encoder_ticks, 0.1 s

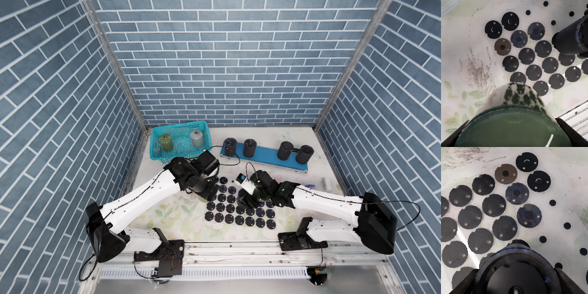R joints 48 66 33 -20 -1 -3, 191 -78 92, 36 46 -81, 79 -62 0, 69. L joints -52 75 73 -70 -5 -16, 181 101 202, 25 -17 -95, -58 -82 0, 78. Camera -154 53 883, 63 -3 -78, -6 -100 -1
2599,2799,2428,1817,2031,2018,69,1460,2901,2876,1252,1995,1869,78

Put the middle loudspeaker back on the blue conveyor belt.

2583,2772,2540,1684,2019,1999,57,1460,2901,2876,1252,1995,1869,66
